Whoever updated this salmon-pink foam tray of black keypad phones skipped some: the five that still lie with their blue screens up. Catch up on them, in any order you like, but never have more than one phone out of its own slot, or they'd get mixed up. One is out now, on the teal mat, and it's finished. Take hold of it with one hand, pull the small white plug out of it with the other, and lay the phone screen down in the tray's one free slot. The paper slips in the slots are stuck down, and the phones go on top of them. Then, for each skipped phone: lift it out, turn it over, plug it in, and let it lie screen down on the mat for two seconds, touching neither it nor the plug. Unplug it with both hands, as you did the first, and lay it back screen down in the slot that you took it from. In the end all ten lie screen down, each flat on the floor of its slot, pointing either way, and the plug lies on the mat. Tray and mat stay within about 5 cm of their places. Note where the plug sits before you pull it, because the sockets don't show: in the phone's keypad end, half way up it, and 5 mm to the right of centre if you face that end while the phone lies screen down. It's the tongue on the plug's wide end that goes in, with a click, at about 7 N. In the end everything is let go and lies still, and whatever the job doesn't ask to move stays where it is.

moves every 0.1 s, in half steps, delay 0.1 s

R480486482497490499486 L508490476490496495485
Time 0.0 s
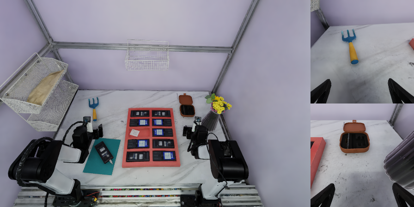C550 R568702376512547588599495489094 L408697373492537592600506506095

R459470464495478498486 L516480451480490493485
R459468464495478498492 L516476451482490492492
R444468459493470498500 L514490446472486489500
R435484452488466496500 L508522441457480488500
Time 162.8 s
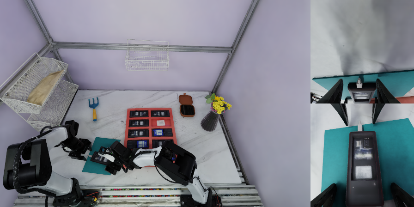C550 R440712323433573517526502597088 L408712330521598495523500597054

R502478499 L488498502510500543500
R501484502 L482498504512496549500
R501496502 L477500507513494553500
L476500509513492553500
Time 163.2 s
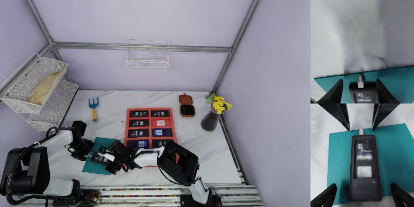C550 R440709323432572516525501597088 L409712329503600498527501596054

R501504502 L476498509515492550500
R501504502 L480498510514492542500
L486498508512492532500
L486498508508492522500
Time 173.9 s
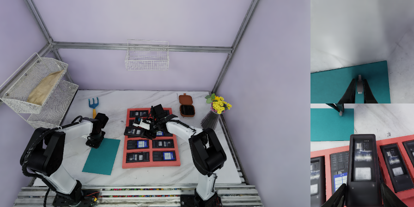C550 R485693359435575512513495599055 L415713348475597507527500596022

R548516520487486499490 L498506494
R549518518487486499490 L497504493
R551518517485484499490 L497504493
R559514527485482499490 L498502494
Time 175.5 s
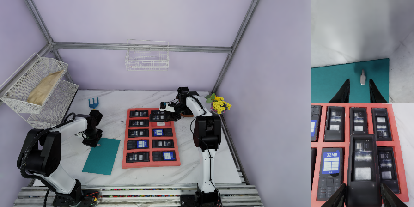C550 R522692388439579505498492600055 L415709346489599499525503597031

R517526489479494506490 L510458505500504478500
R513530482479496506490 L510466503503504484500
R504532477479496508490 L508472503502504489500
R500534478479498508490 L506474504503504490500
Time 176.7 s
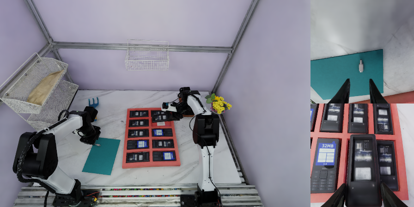C550 R525696390440580502494493600055 L416703347500600500527500596031

R497528480481502507490
R496528478481502507490
R497524480481500507490
R497516482485500506490
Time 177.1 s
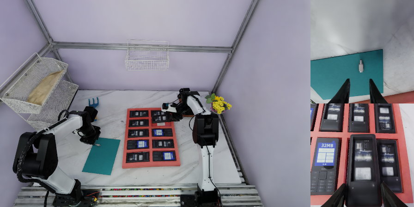C550 R525699389439579500494496600055 L416703347500600500527500596031

R498504488491500504490
R497492497
R498488501
R500490504
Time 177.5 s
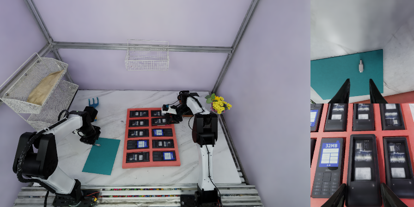C550 R525701387437578494494503600055 L416703347500600500527500596031

R500490504
R500490506
R500492504
R500494504
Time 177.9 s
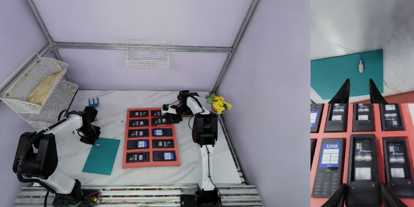C550 R525701387437578495494502600055 L416703347500600500527500596031

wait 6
R500504500
R502510499504500499490
R502510499
R503516497
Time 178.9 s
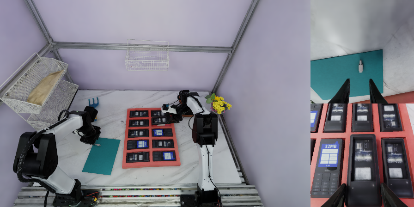C550 R525701388437578495494502600055 L416703347500600500527500596031

R503514497503502497490
R503512497
R502506499
R503496501505502496490
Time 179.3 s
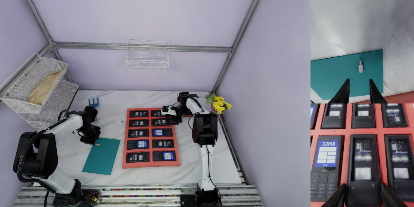C550 R525704387437578495494502600055 L416703347500600500527500596031

R503494501
R504494499
R503496497
R501496497
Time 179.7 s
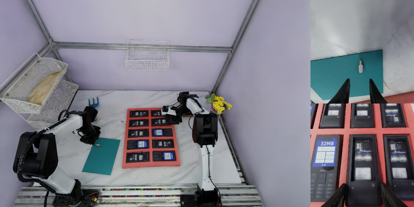C550 R525704387437578496495500600055 L416703347500600500527500596031

hold
hold
hold
hold
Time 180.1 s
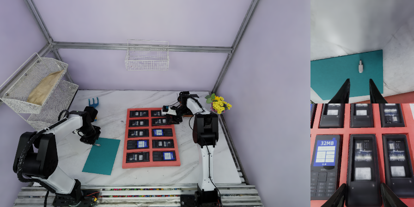C550 R525703388438579498496500600055 L416703347500600500527500596031

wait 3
R497504499
R494510500
R487510500
R481508501
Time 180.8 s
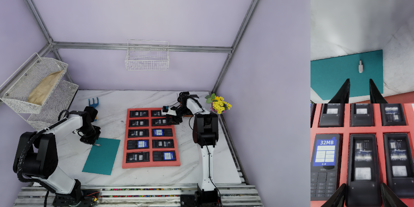C550 R525704387439579498496500600055 L416703347500600500527500596031

R482510498500498504490
R487510499499498509490
R494512500500498513490
R494516500499498515490
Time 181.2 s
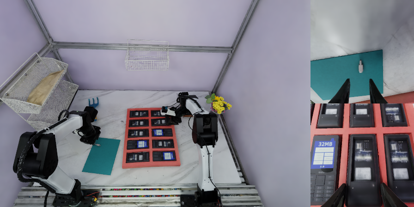C550 R524705387438579498496500600055 L416703347500600500527500596031

R496516500499498515490
R498516501499498515490
R498514501499498513490
R502514499499498513490
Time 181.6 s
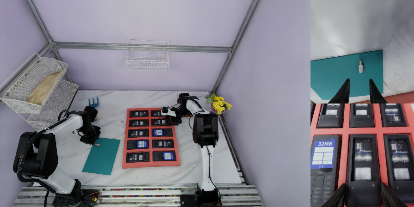C550 R524706387436576498496499600055 L416703347500600500527500596031

R500514500497498510490
R499516498497498510490
R499516498497498508490
R499516498497498508490
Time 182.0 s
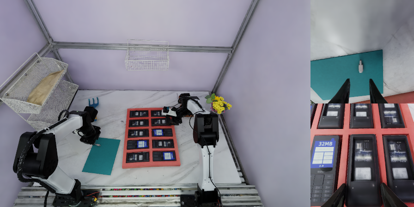C550 R525705388434575499496498600055 L416703347500600500527500596031

R499518498496498506490
R499518498496498506490
R499518496495498504490
R499514498
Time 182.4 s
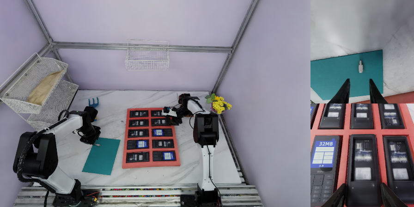C550 R525706387432573498495498600055 L416703347500600500527500596031

hold
hold
hold
hold
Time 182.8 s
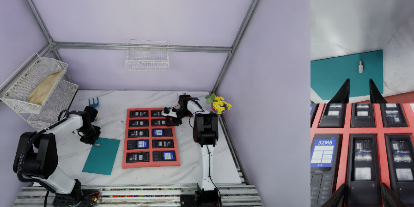C550 R524707387431573497495500600055 L416703347500600500527500596031

hold
hold
hold
hold
R500500500499500498514 L501500497498520501500
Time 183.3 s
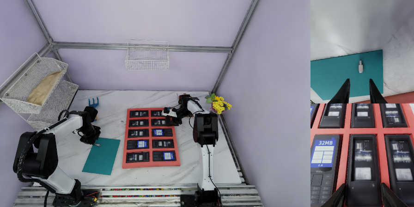C550 R524707387431573496495500600055 L416703347500600500527500596031

R500500500499500498514 L501500497498542501500
R500500500499500498511 L499500498500580500500
L500500500500612500500
R501494497 L501500497500634500500
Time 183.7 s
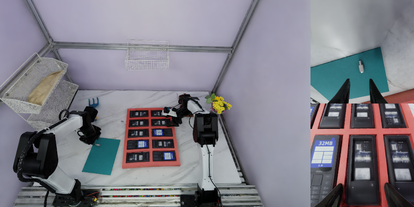C550 R524707387431573497495500600067 L416704347500600500547501588031

R502486499 L499500498500644500500
R500474500 L499500498500650500500
R500466500 L501500497500652500500
R496466491 L501500497500654500500
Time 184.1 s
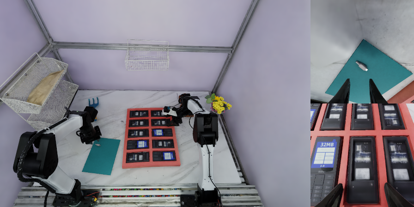C550 R524705388431573496495500600067 L416704347500600500591500541031

R491464482500502496500 L501500497500654500500
R477466462501502491500 L501500497500656500500
R464462445503500486500 L501500497500656500500
R452458441507500485500 L502500499500644500500
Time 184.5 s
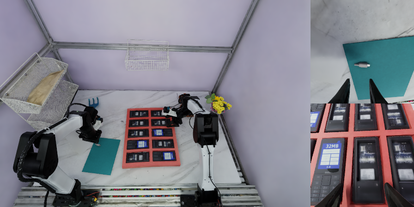C550 R523705383433574493495505600067 L416704347500600500595500470031

R454460453512500487500 L502500499499626498500
R465470464512502487500 L504500499499606498500
R479480478511504489500 L504500499499582498500
R484482485512504491500 L504500499499570498500
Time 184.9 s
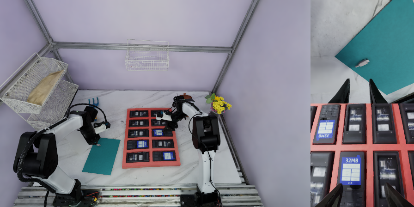C550 R516702374438578491493505600067 L416704347499600500563501422031

R484482487510504492500 L506500498499562496500
R484478487511504494500 L506500498499556496500
R486474490511504496500 L506500498499548496500
R488474490511502496500 L506500498499542496500
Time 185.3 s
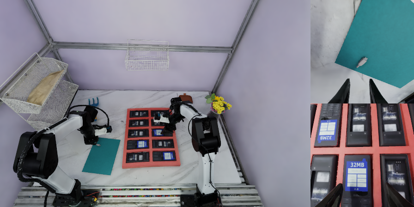C550 R514703370441580492494506600067 L416704347498600500538500407031

R488474492511502496500 L506500498499538496500
R488476490511502496500 L506500498499536496500
R488478490509502496500 L506500498499534496500
R492476495510502498500 L506500498499566496500
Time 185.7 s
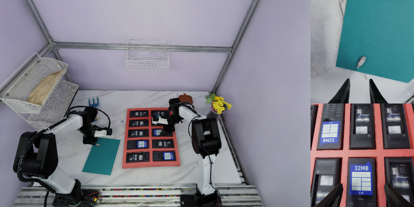C550 R512702368443582492494505600067 L416704347498600500521500402031

R494476502510502498500 L506500498499600496500
R497478503511502500500 L506500498499606496500
R497476503511502500500 L506500498499600496500
R497476503511500500500 L506500498499568496500
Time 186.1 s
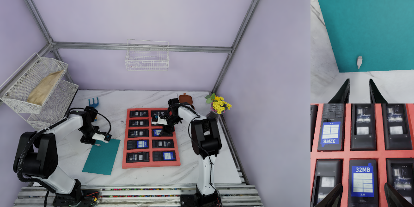C550 R511702368443582493495505600067 L416704347498600499481499402031

R496476501509500501500 L506500498499542496500
R497478503509500501500 L506500498499522496500
R498486501 L506500498499512496500
L506500498499506496500
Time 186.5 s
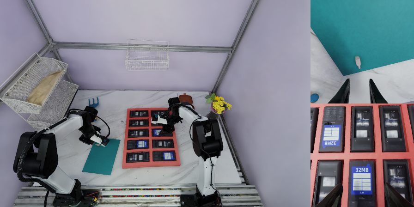C550 R511699368443582496495501600067 L416704347498600499461499408031

R500504500 L506500498
R500504500 L506500498
L506500498
L506498498
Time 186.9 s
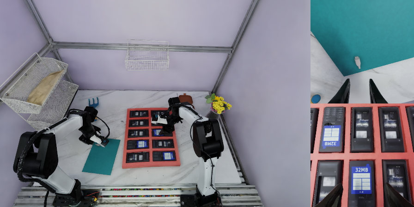C550 R511699368443582497495500600067 L416704347498600499458499409031

L506498498
L504498499
hold
hold
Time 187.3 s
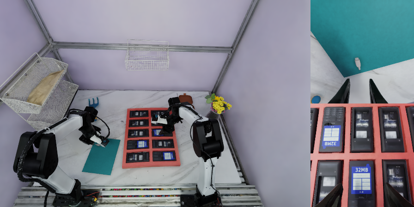C550 R511699368443582497495500600067 L416704347499600499458499409031

hold
hold
hold
hold
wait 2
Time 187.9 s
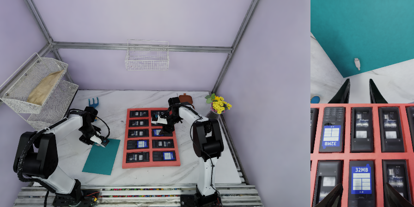C550 R511699368443582497495500600067 L416704347500600498459498409031

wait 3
R502516499
R504526499
R503528497
R503532497
R504532499
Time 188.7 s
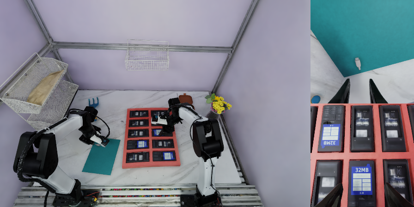C550 R511700368443582497495500600067 L416703347500600499459499409031

R504532499500502500500
R504530499
R504530500
R503528503
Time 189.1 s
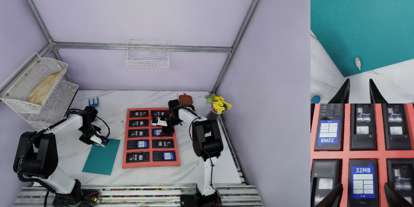C550 R511704367443582497495500600067 L416703347500600499459499409031

R503528501
R504524499
R504518499
R504514499
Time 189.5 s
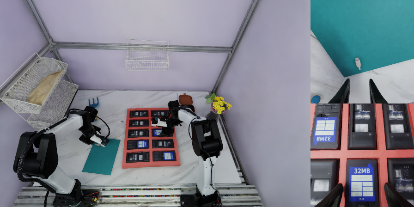C550 R511705368443582497495500600067 L416703347500600499459499409031

R504512499
R506514498
R504512499
R504508499
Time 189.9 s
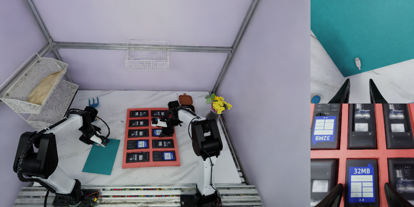C550 R511706368443582497495500600067 L416703347500600499459499409031

hold
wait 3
R505506496497500497500
R509514495496500495500
R509514495496500495474
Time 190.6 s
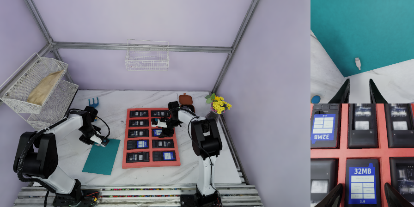C550 R511707367443582497495501600067 L416703347500600499459499409031

R506512493496500495474
R506512493496500495485
R506512493496500495487
R506512493496500495487
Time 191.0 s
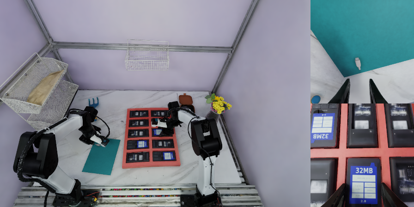C550 R511708367443582497495500600055 L416703347500600499459499409031

R508512493496500495487
R506512493496500495490
R506510493
R503502497497500499490
R497494499499500503490
R497486499
R497478499
R497468499
R497460499
R498460501
R495454504
R492450507504502505490
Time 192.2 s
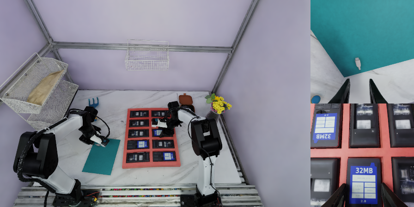C550 R512707366445583495495503600055 L416703347500600499459499409031

R493444509505502507490
R491444510507502508490
R489440511507500508490
R490436512509498507490
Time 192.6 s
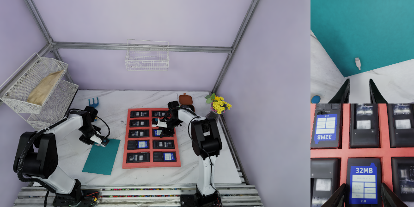C550 R512707366446584494496505600055 L416703347500600499459499409031

R490436512509498507490
R490442512510498509490
R490446512510500509490
R489448515512500510490
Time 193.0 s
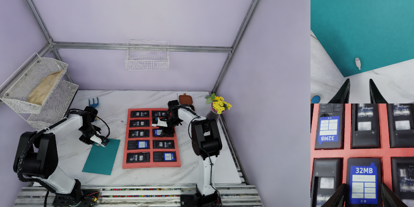C550 R513705365447584492496507600055 L416703347500600499459499409031

R487448518514500510490
R488448519514500510490
R487448518514498510490
R489456515512498510490
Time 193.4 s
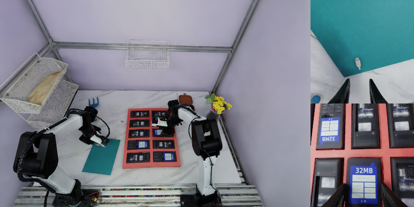C550 R513703366446584493496505600055 L416703347500600499459499409031

R489472506507500508490
R494492500
R497504499
R499508498
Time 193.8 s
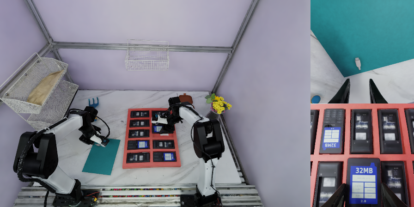C550 R511698367443582497496500600055 L416703347500600499459499409031

R500508500
R501508497
R501508497
R501508497
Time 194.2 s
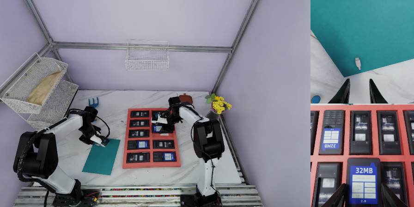C550 R511698368443582498496500600055 L416703347500600499459499409031

R501506497
R501506497
R501506497
R502504499
hold
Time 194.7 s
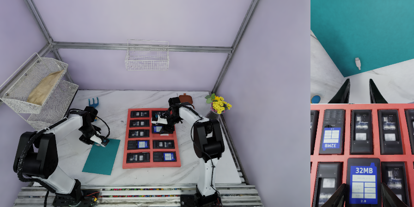C550 R511698367443582497496500600055 L416703347500600499459499409031

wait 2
R492494495493510505490
R481486490489520511490
R471476485487528516490
R465462486488532519490
R455444489488536524490
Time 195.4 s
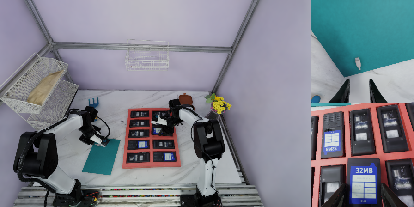C550 R510700365440580497506508599055 L416703347500600499459499409031

R444436489487538528490
R440436488482538532490
R441440486479540534490
R443438490475538537490 L513486495510502492540
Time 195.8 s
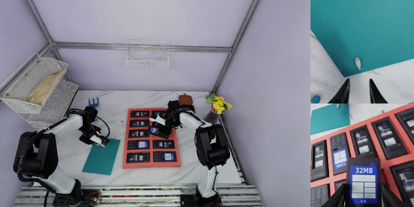C550 R505694362432573501523520595055 L416703347500600499459499409031

R443438490474536538490 L528472489520504486540
R441434490474532540490 L544454481532508477540
R440432488472530540490 L557440476539510468521
R440430488471528541490 L566438477544510464512
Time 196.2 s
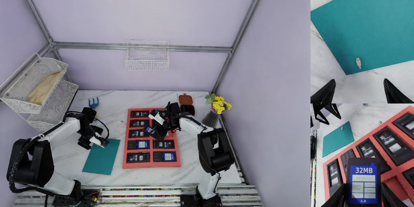C550 R498689358422562504536539585055 L419699345504600508458509410085

R440428488471526541490 L569440478543510462500
R441428490469522542490 L573444479541510461500
R442428488469518542490 L572440481541510461500
R443426490467514542490 L573440483542510458500
